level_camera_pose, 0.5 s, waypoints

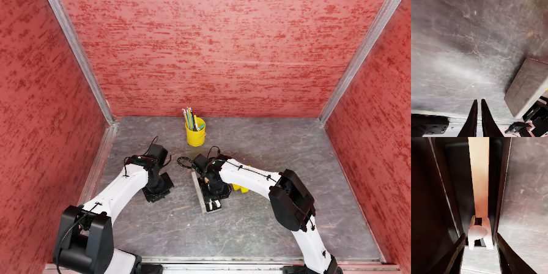R 42 854 372, -4 100 -3, 96 4 28, 45. L -145 790 359, 15 99 8, 85 -17 50, 5. Camera 888, 1 78 63, 100 -1 0
R510714343496600497596504528045 L464697340515599508585483550005

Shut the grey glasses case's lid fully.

R513693344496600497596505529046 L464697340515599508585483550003
